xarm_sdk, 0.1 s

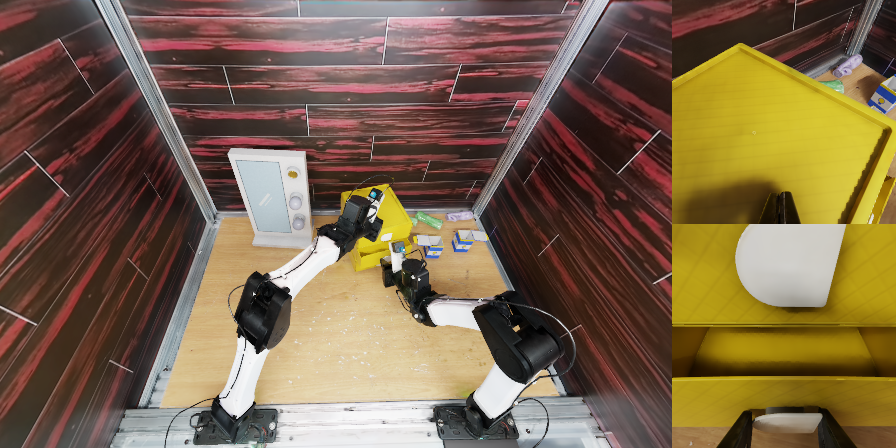R 432 -127 117, 90 24 -37, 26 -97 0, 37. L 512 -78 232, 71 -53 -47, -60 -80 1, 0. Camera -76 60 882, 66 -2 -75, -2 -100 1
right.set_servo_cartesian([431.9, -126.5, 117.2, 179.6, -68.2, 15.4])
right.set_gripper_position(361)
left.set_servo_cartesian([512.4, -77.6, 232.1, 179.3, -62.1, -36.2])
left.set_gripper_position(0)

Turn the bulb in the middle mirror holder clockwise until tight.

right.set_servo_cartesian([427.9, -126.5, 117.2, 179.8, -68.0, 14.9])
right.set_gripper_position(279)
left.set_servo_cartesian([510.7, -75.1, 215.6, 180.1, -59.3, -36.4])
